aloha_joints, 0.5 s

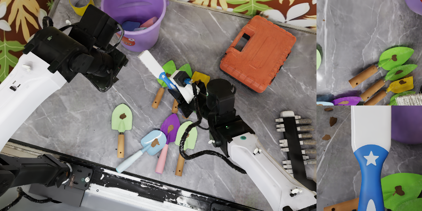R joints 32 98 52 14 -27 -16, 347 7 125, 40 77 -50, 89 -46 0, 22. L joints -20 93 88 -66 5 -87, 336 170 195, 27 -18 -95, 88 -36 32, 46. Camera 146 3 756, 21 6 -98, 25 -97 0
[-0.341, 1.624, 1.535, -1.146, 0.088, -1.526, 0.49, 0.553, 1.716, 0.903, 0.246, -0.467, -0.288, 0.23]

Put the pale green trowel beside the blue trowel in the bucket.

[-0.535, 1.403, 1.201, -0.978, -0.166, -1.467, 0.50, 0.553, 1.716, 0.903, 0.246, -0.467, -0.288, 0.00]
